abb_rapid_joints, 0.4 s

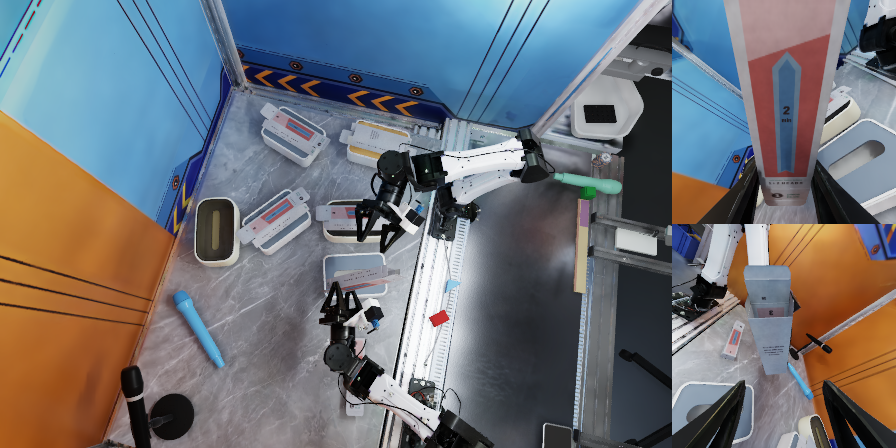R joints 18 58 44 -2 -62 -59, 217 -78 297, 16 98 -13, 70 -2 71, 79. L joints -24 78 35 36 54 52, 266 34 222, 20 -98 -8, -70 -8 -71, 48. Camera 250 190 1299, 6 -28 -96, -98 -20 0
T_ROB_R: MoveAbsJ [18.5,57.9,44.1,-1.9,-62.2,-58.8], vmax, fine, tool0;
T_ROB_R: g_MoveTo 79.4;
T_ROB_L: MoveAbsJ [-24.3,78.5,34.9,35.8,54.1,51.7], vmax, fine, tool0;
T_ROB_L: g_MoveTo 47.7;

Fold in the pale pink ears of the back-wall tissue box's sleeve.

T_ROB_R: MoveAbsJ [36.6,68.5,70.4,-36.0,-33.8,-67.1], vmax, fine, tool0;
T_ROB_R: g_MoveTo 79.6;
T_ROB_L: MoveAbsJ [-13.9,73.4,31.4,19.8,47.2,59.1], vmax, fine, tool0;
T_ROB_L: g_MoveTo 36.5;
